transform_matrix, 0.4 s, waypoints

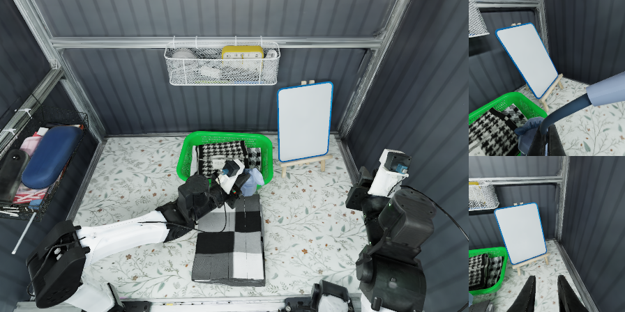R 204 -359 431, 96 -24 -17, -25 -97 0, 22. L 309 -90 275, 64 -76 -11, -77 -63 -11, 1. Camera -122 -53 895, 64 -1 -77, -2 -100 -1
right matrix: 0.161 -0.247 0.955 0.204 -0.040 -0.969 -0.244 -0.359 0.986 0.001 -0.166 0.431; gripper: 0.022
left matrix: -0.014 -0.770 0.638 0.309 -0.160 -0.628 -0.761 -0.090 0.987 -0.113 -0.114 0.275; gripper: 0.001

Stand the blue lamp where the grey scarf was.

right matrix: 0.160 -0.248 0.956 0.204 -0.040 -0.969 -0.244 -0.359 0.986 0.001 -0.165 0.431
left matrix: -0.055 -0.901 0.430 0.255 -0.134 -0.420 -0.897 -0.247 0.990 -0.107 -0.097 0.241; gripper: 0.000
